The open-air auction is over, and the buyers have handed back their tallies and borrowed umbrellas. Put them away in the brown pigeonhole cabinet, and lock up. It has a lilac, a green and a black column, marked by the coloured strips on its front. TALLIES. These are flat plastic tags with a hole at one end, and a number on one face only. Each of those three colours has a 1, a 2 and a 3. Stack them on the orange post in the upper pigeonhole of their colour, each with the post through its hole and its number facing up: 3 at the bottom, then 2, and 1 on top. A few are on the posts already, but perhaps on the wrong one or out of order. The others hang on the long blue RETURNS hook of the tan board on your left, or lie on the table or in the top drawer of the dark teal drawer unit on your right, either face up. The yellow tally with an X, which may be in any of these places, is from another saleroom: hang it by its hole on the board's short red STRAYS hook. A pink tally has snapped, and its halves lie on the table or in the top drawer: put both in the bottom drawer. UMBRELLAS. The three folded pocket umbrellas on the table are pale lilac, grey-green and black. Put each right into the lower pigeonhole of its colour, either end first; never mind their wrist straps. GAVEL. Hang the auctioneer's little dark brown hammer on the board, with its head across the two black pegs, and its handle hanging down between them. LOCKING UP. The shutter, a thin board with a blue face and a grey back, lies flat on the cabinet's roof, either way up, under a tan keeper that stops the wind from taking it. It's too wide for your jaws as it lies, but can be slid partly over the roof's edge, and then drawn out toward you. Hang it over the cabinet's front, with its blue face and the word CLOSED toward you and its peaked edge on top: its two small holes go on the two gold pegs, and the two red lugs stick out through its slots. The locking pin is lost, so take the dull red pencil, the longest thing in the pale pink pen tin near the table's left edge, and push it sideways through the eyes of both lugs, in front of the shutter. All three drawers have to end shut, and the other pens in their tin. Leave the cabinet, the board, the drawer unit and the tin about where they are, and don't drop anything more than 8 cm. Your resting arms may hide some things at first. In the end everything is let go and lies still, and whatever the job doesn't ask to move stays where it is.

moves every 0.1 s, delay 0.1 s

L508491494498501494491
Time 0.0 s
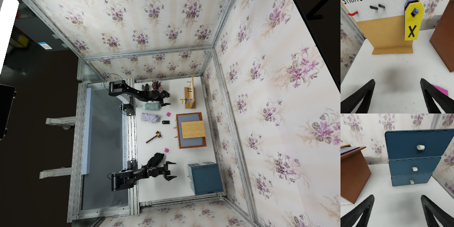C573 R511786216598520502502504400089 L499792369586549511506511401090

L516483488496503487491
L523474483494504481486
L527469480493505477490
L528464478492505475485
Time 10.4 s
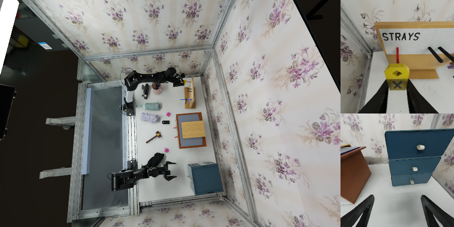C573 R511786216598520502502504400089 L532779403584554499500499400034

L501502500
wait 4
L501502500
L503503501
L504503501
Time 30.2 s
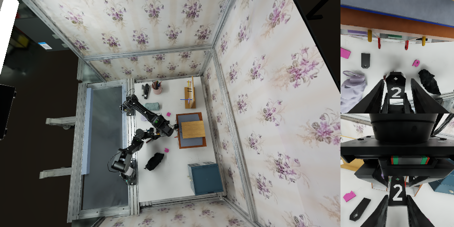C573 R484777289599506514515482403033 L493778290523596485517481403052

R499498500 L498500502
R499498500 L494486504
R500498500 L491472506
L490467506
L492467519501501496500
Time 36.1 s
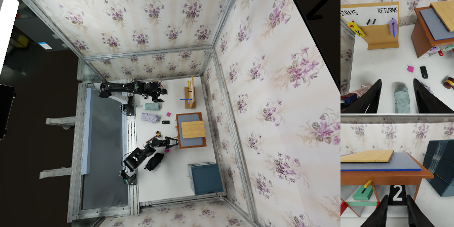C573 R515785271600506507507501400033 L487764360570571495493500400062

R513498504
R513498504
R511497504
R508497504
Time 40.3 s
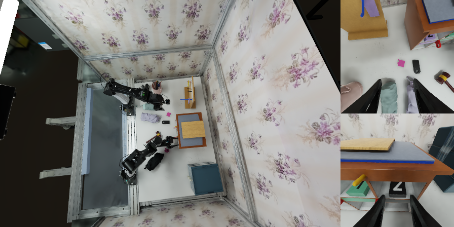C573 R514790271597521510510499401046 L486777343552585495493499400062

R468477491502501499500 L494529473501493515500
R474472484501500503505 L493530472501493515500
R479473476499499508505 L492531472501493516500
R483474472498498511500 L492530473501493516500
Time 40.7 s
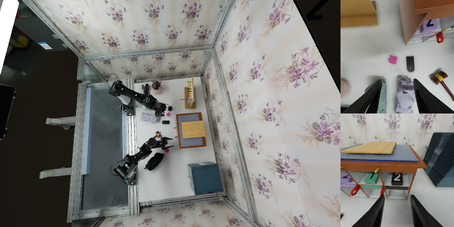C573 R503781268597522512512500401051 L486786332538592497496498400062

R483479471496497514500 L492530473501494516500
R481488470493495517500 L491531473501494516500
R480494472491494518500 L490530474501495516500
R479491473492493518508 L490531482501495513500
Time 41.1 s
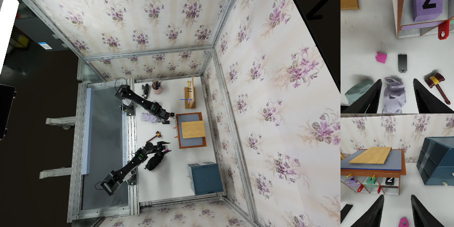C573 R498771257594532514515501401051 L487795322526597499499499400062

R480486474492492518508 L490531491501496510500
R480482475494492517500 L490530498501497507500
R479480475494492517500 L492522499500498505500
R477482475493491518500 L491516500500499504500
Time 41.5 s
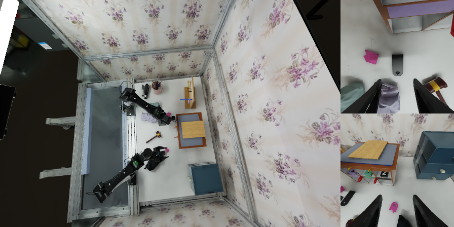C573 R493764248587546517519501402058 L487802319520598500502500400062

R477484476492490518500 L490512501500499504500
R475482475493490518508 L489511502501499504500
R474482475493489517508 L488512502501499505500
R475482477494489516505 L488511502501499505500
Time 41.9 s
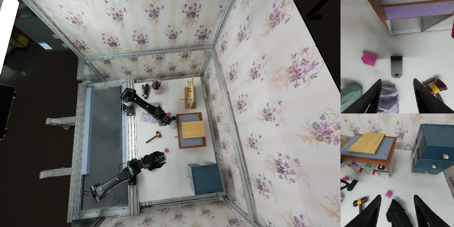C573 R488758238578560519523500403065 L487803319521598499502499400062

R479487486495490512500 L489510502501500504500
R481489491496490510500 L492506501501500503500
R483490492497491509500 L495504501
R487485491498492507500
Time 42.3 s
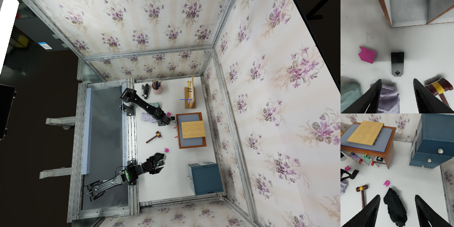C573 R483755233569569520528500404066 L485805319518598500503500400062

R490484492498494505500
R492487496498493504500
R493490497498494503500
R495489497498495503500
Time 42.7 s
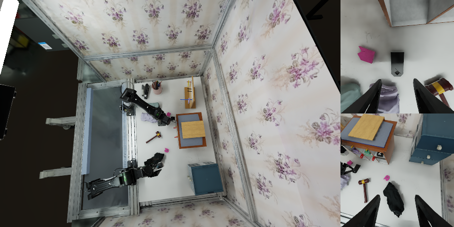C573 R480752229564574521531500405066 L485805319518598500503500400062

R496487497499495502500
R497486496499495501500
R497488497499496500500
R498490500500496500500
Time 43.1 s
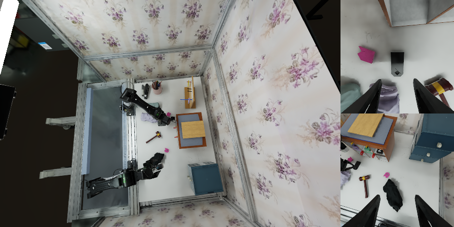C573 R478751227560577522533501406066 L485805319518598500503500400062

R500491502500496499500
R502490502500497498500
R503490502500497497500
R503489502500498497500
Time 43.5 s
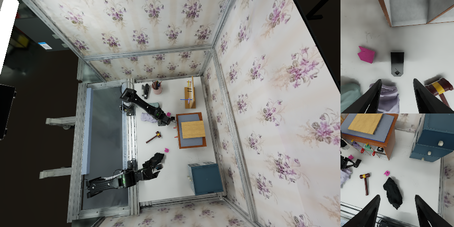C573 R477751227559578522534501406066 L485805319517598500503500400062

R503491502500498497500
R502495501
R501498501
hold
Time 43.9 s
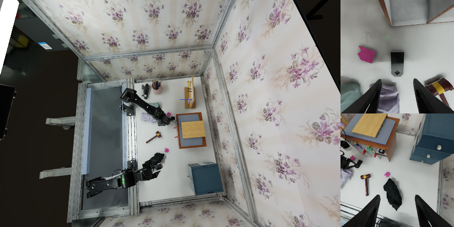C573 R477749228560576523536500407066 L484805319517598500503500400062

hold
L501508500
L501515500
L500520500
L501519500500501500500
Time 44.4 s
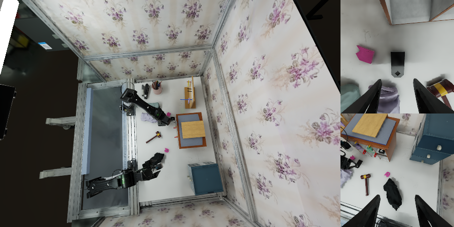C573 R478749228560576524536500407066 L484807319516599501503500400062

L503512499
L505508498
L505508498
L504510499
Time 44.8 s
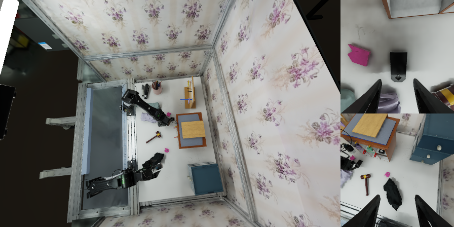C573 R478749228560576524536500407066 L484812319516599501503501400062

L503511499
L502510500
L503508499
L503505500
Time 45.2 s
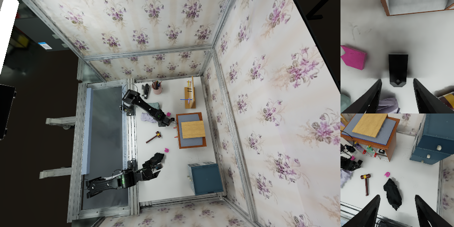C573 R478749228560576524536500407066 L484815319515599501503501400062

L503503500
L502502500
hold
hold
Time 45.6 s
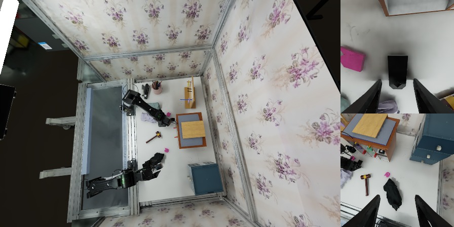C573 R478748228560576524536500407066 L484815319516599501503500400062

hold
hold
L501500500500501499460
L501500500500501499460
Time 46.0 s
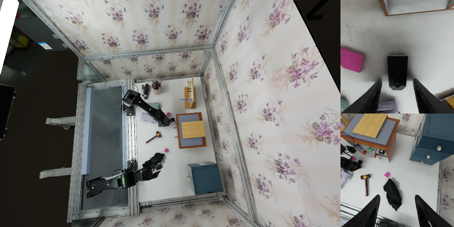C573 R478748228560576524536500407066 L484816319516599501502500400043

L500499500500501500479
L500499500500500500490
L500499500500500500490
L500499500500500500490
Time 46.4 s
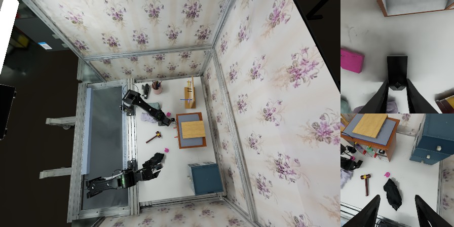C573 R478748228560576524536500407066 L484816319517599500501500400033

R500500514503502507500 L499484500500501497490
R501501529506503514500 L499469499501502495490
R500502530506503515500 L499465499501502494490
R496508531507506520500 L500462498502504488490
R492512532507507523500 L501465497504506482490
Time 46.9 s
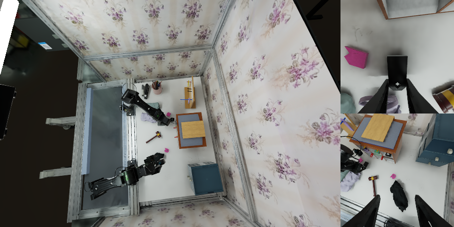C573 R481747238552580528536509407066 L484810319520598500499500400033

R490506528507506519500 L500473499504506483490
R491507530507506521500 L502474499505506481490
R490509532508507524500 L507472498504507477490
R490507530507505521500 L508474498504506479490
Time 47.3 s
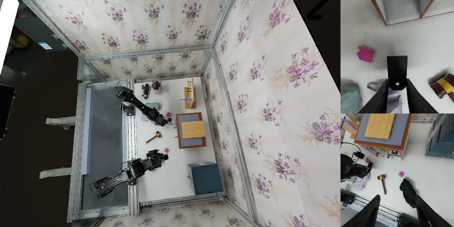C573 R481746249540585533530522407066 L480806318533594503492506401033

R489509532507505523500 L509470496503506477490
R487508534508505525500 L511468495503506475490
R488506530507504522500 L509472496503505478490
R487508533507504523500 L509469496503506476490
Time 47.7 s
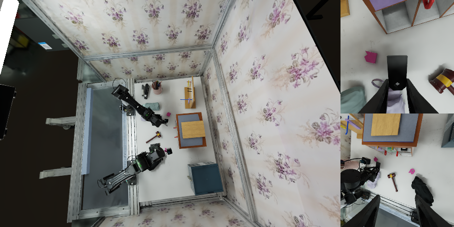C573 R483746260527588539521534409066 L479801317548588503484512402034

R485507535507504525500 L511467496503506474490
R487505531506503522500 L509470497502505477490
R487507533507503524500 L510466495502505476490
R485507535507504526500 L511463494501506474490
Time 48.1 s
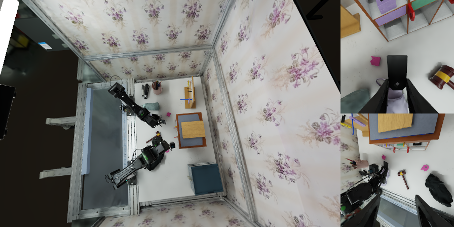C573 R483747271514588546512544411066 L479797317562578502479519404034

R486505530506503523500 L509467494501505477490
R486506534506503524500 L508465494501505476490
R485506535506503526500 L509462493501505474490
R486504530505502523500 L507466495500504477490
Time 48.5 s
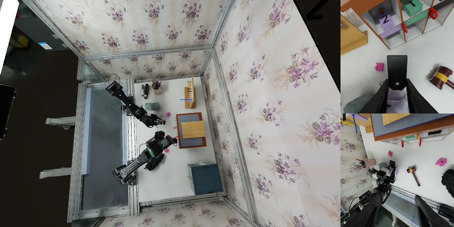C573 R483747281502585552502552415066 L478793316573568499475525407034

R485506533506502525500 L507462494500505475490
R485506535506503527500 L508459493500506473490
R486504530505502524500 L507463494499505476490
R483515529503501520500 L506459493499505475490
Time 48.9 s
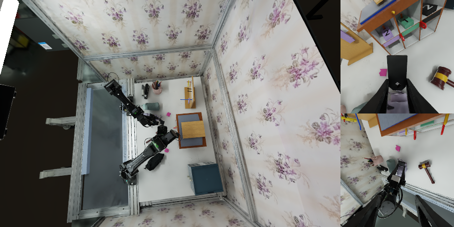C573 R483746293489580560491559420066 L477789315583555495472534410034

R480522524501501516500 L506457492498506474490
R482521519500501512500 L504460493498505476490
R488514512500500509500 L504458493498506474490
R493506505500501506500 L503453492498507472490
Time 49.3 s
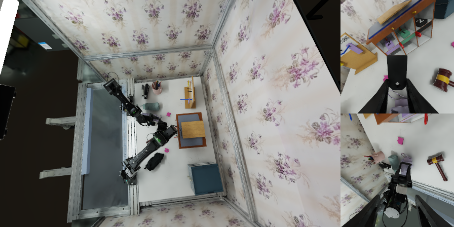C573 R479751301480577561483559421066 L477785314591539489471544415034

R494505501500500505500 L502458493496505477490
R494506500499500505500 L502455493496505476490
R494506499499500505500 L502455493495506476490
R493506498498499505500 L500459494496506477490
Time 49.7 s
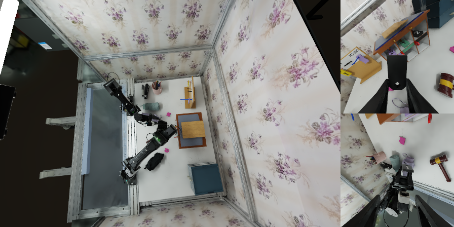C573 R480751301481576562482560422066 L477780313595525484473550418034

R494506498498499505500 L500466494496505482490
R494505498498499504500 L500467493496505484490
R496506498498500503500 L499468493495505484490
R497505498498500503500 L498471493496506484490
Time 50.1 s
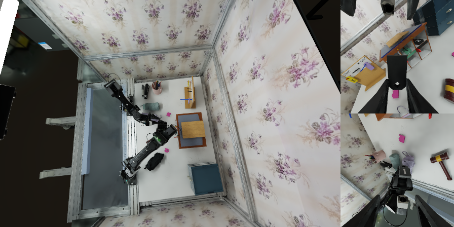C573 R479751301478575562481559422066 L476774312597511479477556420034

R498504499 L497472494497506484490
L497470494496506484490
L498471495494505487490
L499475497494503490490
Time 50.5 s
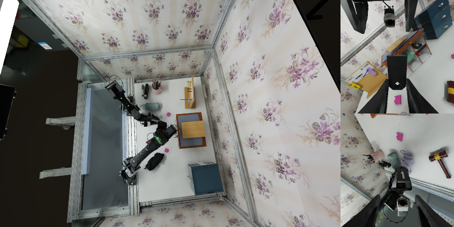C573 R478753301477576561480557421066 L476773311597504475478560423034

R501498501 L500479498494502492490
R501498501 L499482499494502494490
R501498501 L500485499495502495490
R501498501 L500486499495501495490
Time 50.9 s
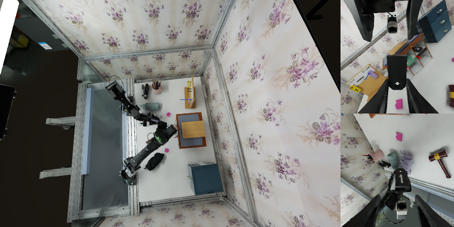C573 R478753301476576561479557421066 L475770311596500473479560423034

R501498501 L499487499495501496490
L499490499496501497490
L499495499
L500497499
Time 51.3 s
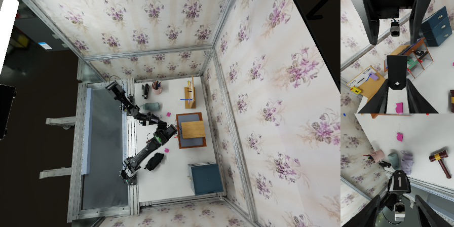C573 R478752301477576561480558421066 L475768310596496473480558421034

hold
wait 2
R497505503500500499500
R495510504500501498500
R494513505
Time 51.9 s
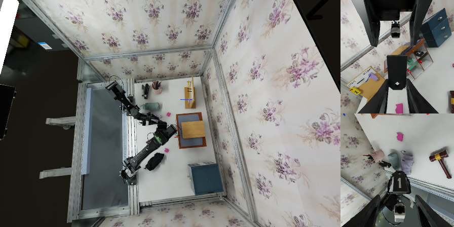C573 R478753301476576561479557421066 L475767310596495472480557421034

R495506503501502496500
R499496503503502494500
R501492503503502493500
R501494503503501494500
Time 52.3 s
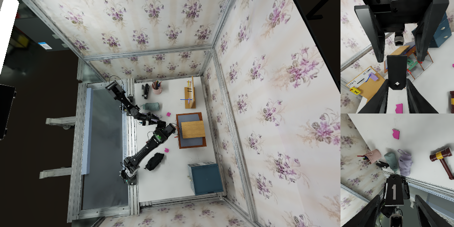C573 R476759303475576560478555420066 L475767310596495472480557420034

R500499503502501495500
R499501502501501496500
R500498501501501496500
R501494500501501495500
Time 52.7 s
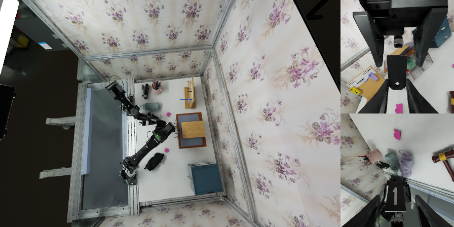C573 R475761305476576560478556420066 L475767310596495472480557420034

R501493498501501495500
R501494497501501496500
R501494497501501496500
R501494497501501496500
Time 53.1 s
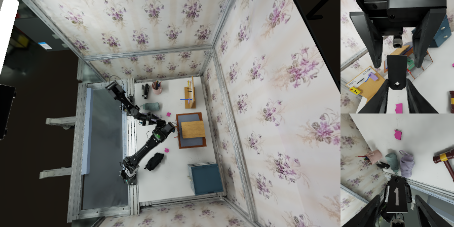C573 R475761306476576560479556420066 L475767310596495472480557420034

R500494497501501496500
R500494498
R500497499
hold
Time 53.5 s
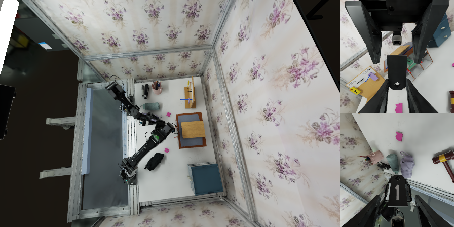C573 R475759305480576561480558421066 L475767310596495472480557420034

R500502500
R500502500
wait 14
R502492492
R505482485
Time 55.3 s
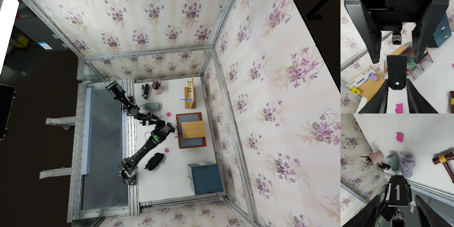C573 R475759305480576561480558421066 L475767310596495472480557420034

R507473478
R509466475
R504481482
R498497492499498503500
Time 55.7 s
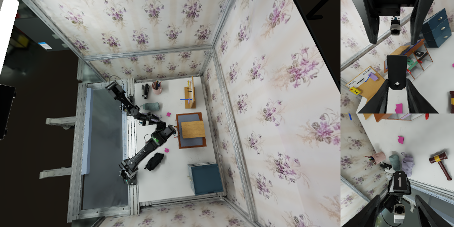C573 R479749299483576563481560422066 L475767310596495472480557420034

R494508500498498504500
R495509504499498503500
R495511505499498503500
R497509505
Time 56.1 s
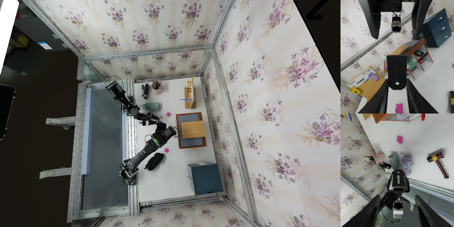C573 R477751298481577561480558421066 L475767310596495472480557420034

R500506504
R501503504
R501503504
R501503503
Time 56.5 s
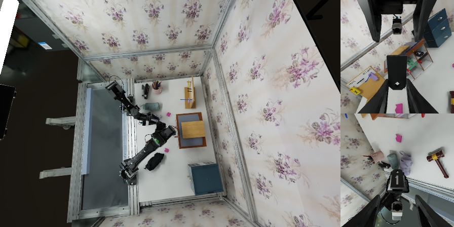C573 R477751299480577561480558421066 L475767310596495472480557420034

R501503503
R501503503
R501502502
hold
hold
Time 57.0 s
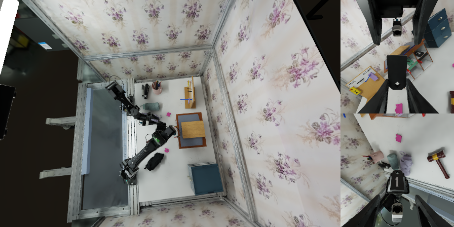C573 R477753299479577561480557421066 L475767310596495472480557420034

hold
hold
R499504504
R498508508
R497511510
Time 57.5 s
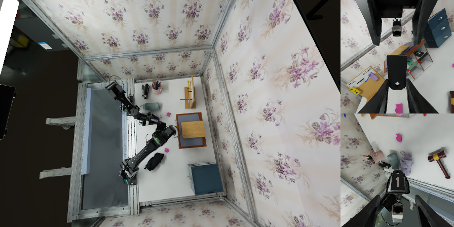C573 R477754300479576561480558421066 L475767310596495472480557420034

R498508508
R500506507
R501506506
R500507506
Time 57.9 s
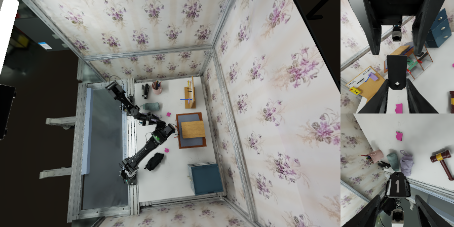C573 R476756303478576561480558421066 L475767310596495472480557420034

R499507506
R500507505
R501505504
R502503502
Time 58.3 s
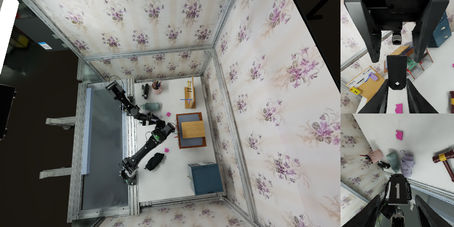C573 R475759305478576561480558421066 L475767310596495472480557420034

R502501500
R502501499
R501501499
hold
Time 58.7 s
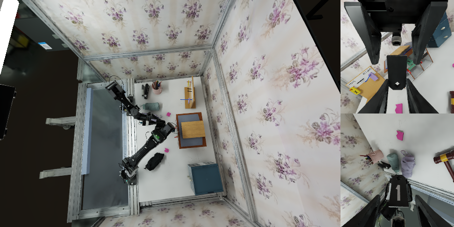C573 R475759305478576562480558421066 L475767310596495472480557420034

hold
hold
hold
hold
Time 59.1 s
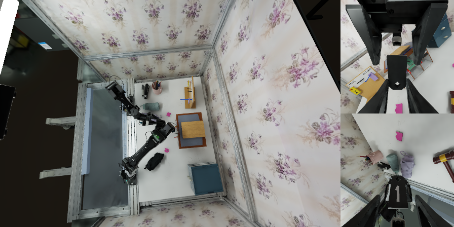C573 R475759305479576561480558421066 L475767310596495472480557420034

hold
hold
R499498500
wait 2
R500498499
R500498499
R500498499
R500497500
R500497500
R500497500
R500497500
R500497500
R500498500
R500498500
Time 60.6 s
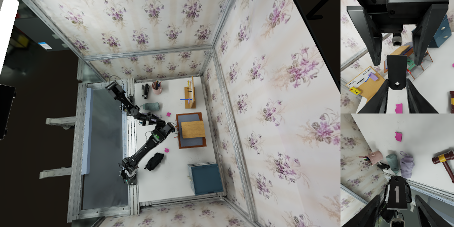C573 R475759305479577561480557421066 L475767310596495472480557420034

hold
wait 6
R503490492
R505480485
R506472479
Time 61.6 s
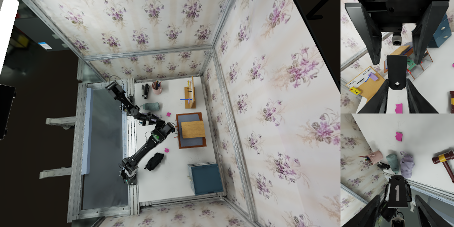C573 R476757304480577561480558421066 L475767310596495472480557420034

R506470474
R500486481498498502500
R494502491496497504500
R491514499496497505500
